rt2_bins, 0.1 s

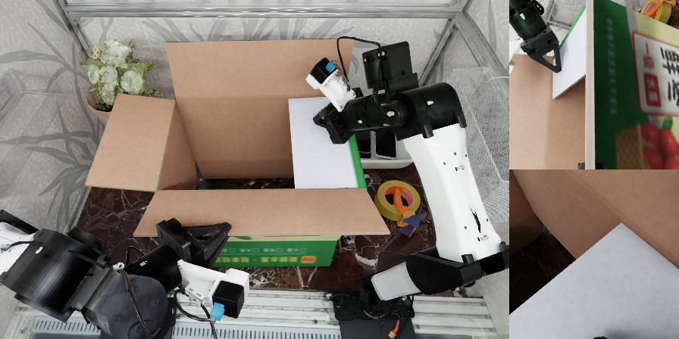R 303 -154 394, 53 52 -67, 72 -70 1, 0. L 42 36 435, 62 -71 -33, -45 2 -89, 5. Camera -143 -19 878, 56 1 -83, -3 -100 -3

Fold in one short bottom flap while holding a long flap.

0 128 128 128 128 128 128 255 128 128 128 128 128 128 255
